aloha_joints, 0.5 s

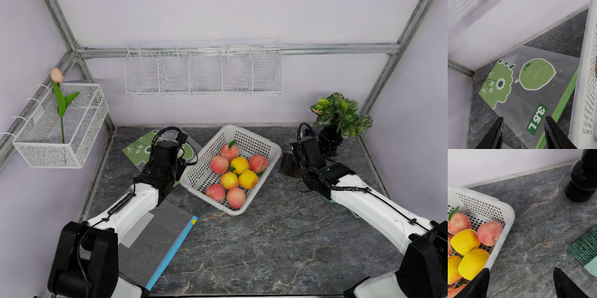R joints 26 86 67 -27 20 30, 396 -176 188, 74 -2 -68, -16 -98 -14, 71. L joints -16 86 56 -3 -19 21, 436 239 173, 84 9 -54, -19 -87 -45, 40. Camera -113 62 872, 64 -1 -77, -1 -100 0
[-0.272, 1.505, 0.973, -0.059, -0.334, 0.367, 0.45, 0.455, 1.493, 1.167, -0.470, 0.342, 0.519, 0.78]

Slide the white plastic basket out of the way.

[-0.385, 1.688, 1.237, -0.323, -0.415, 0.829, 0.31, 0.690, 2.081, 2.060, -1.372, 0.469, 1.191, 0.67]
